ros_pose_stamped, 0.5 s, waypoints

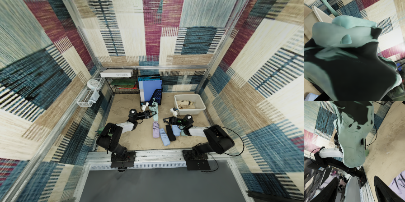R 236 -51 201, 15 99 5, 43 -2 -90, 63. L 284 28 233, 16 -99 7, -45 -1 90, 46. Camera -112 59 889, 63 -1 -78, -2 -100 -1
right_pose: {position: {x: 0.2361, y: -0.0511, z: 0.2009}, orientation: {x: -0.681, y: -0.099, z: -0.212, w: 0.694}}
right_gripper: {position: 0.0632}
left_pose: {position: {x: 0.2839, y: 0.0279, z: 0.2326}, orientation: {x: 0.675, y: -0.102, z: 0.221, w: 0.697}}
left_gripper: {position: 0.0458}

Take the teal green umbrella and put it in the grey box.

right_pose: {position: {x: 0.2342, y: -0.0512, z: 0.2073}, orientation: {x: -0.673, y: -0.106, z: -0.222, w: 0.697}}
right_gripper: {position: 0.0630}
left_gripper: {position: 0.0327}
